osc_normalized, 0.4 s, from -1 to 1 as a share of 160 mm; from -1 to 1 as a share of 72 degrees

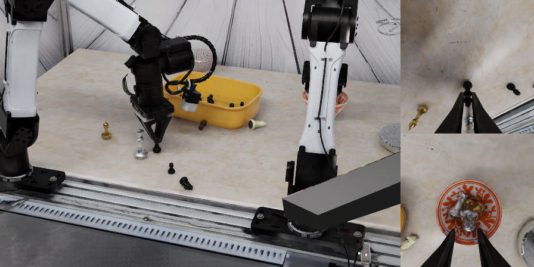R 482 -259 72, 40 3 -91, 10 -100 1, 41. L 220 77 42, 6 -5 -100, -71 -71 0, 13. Camera -965 -406 731, 84 27 -47, 30 -95 0

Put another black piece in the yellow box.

[-0.688, 0.356, -0.028, -0.007, 0.036, 0.148, 0.06, 0.443, -0.070, 0.410, -0.028, -0.011, -0.054, 1.00]
